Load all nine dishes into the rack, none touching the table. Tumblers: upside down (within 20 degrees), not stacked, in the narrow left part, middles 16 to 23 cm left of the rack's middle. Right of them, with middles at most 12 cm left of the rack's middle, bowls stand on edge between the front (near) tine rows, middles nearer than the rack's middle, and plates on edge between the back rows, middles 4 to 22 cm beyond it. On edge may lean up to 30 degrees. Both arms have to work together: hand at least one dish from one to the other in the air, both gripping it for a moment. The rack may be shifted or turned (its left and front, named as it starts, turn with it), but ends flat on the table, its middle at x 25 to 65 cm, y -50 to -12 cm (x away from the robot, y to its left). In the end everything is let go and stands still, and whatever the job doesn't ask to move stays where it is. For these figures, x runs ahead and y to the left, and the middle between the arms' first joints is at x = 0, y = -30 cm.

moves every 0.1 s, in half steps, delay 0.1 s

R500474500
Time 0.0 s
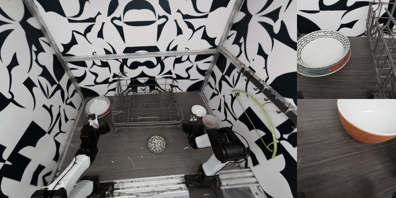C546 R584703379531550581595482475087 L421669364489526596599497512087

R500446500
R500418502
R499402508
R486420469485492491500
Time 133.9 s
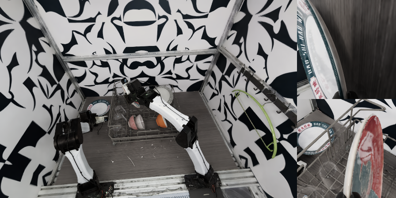C546 R464639395447554565575493566004 L390708400493558581506582443004

R491482509507500509498
R496492506504500504498
R498498504
R500504502
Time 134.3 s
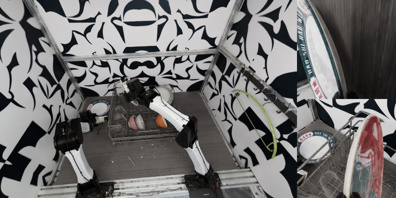C546 R462636396445550567575494566004 L390708400493558581506582443004

R500506500
R500506500
R500506500
R500506500
R500506500
R500506500
R500506500
R500506500
R519492509493502508498
R539478517487504517498
R557462524480506527498
R570448527476508532498
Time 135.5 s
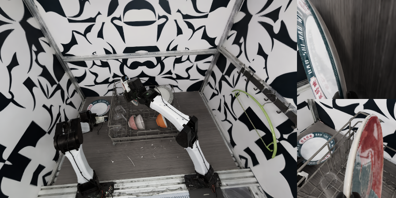C546 R465636399444550566576500565004 L390708400493558581506582443004

R579434521476508536498
R577418511475506542498
R576408503477504547498
R574404497478504553498
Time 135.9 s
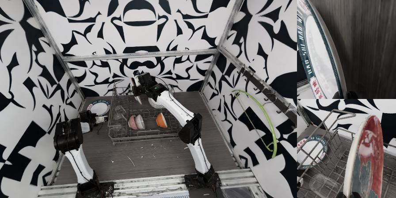C546 R478635408444552564581520555004 L390708400493558581506582443004

R574414497478502553498
R574432499476502553498
R568450506476502555498
R563464510476502555498
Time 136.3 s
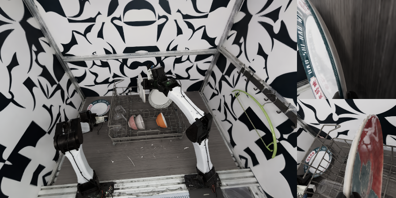C546 R493629413438547563579543545004 L390708400493558581506582443004

R558468508478500553498
R552460503481500551498
R527446490491496542498
R504436476500492532498
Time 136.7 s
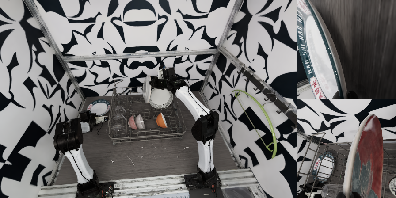C546 R505634419436546562573562530004 L390708400493558581506582443004

R488432469507488522498
R482434463509486519498
R484442465507486514498
R486448467507488513498
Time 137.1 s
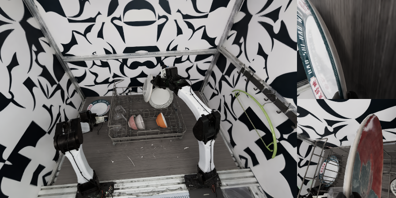C546 R505631419433542562569566530004 L390708400493558581506582443004

R488454471507490511498
R491468479506492506498
R493488491
R496510502
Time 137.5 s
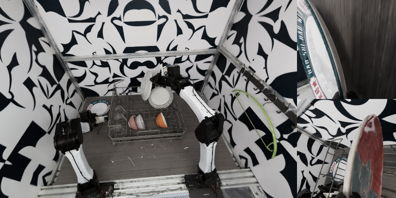C546 R503623415428535560564568537004 L390708400493558581506582443004

R500520506
R501520508494502498498
R501520508494502498498
R501520508494502498498
R501518508
R501518508
R501518508
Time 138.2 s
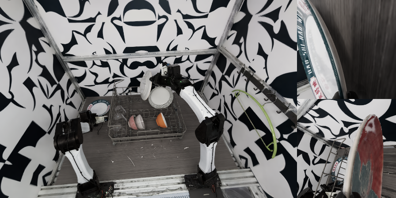C546 R503623415428535559563568537004 L390708400493558581506582443004

R502514506
R502506504
R504498502
R502492502
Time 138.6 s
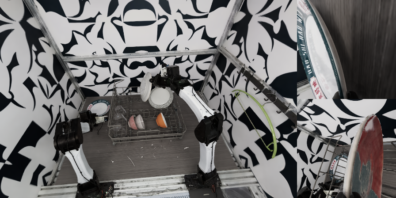C546 R503626415428538558564568535004 L390708400493558581506582443004

R502492502
R502492502
R502492502
R500492500
R500494500
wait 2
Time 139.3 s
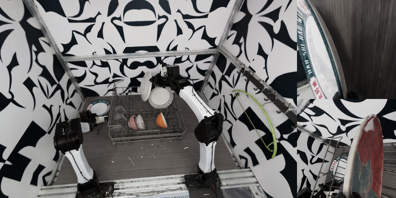C546 R503625415428537559564568535004 L390708400493558581506582443004

hold
R504516496502496502498
R509534493504490504498
R505552490502490504498
R507552486502490504498
R503524482510492505498
